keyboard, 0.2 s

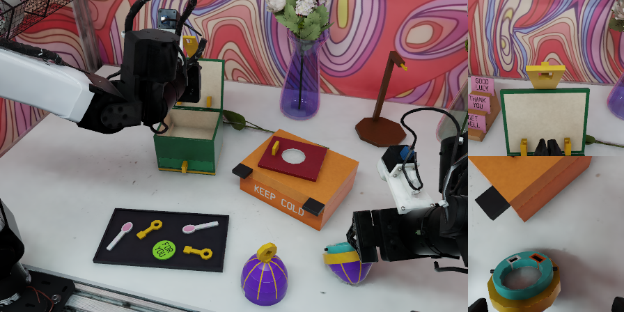R 220 462 377, -18 78 60, 98 8 19, 92. L -95 342 672, 14 18 97, 99 0 -14, 0. Camera 566, 0 64 77, 100 0 0

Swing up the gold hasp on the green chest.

R> a2 f4 s6 k1 q1
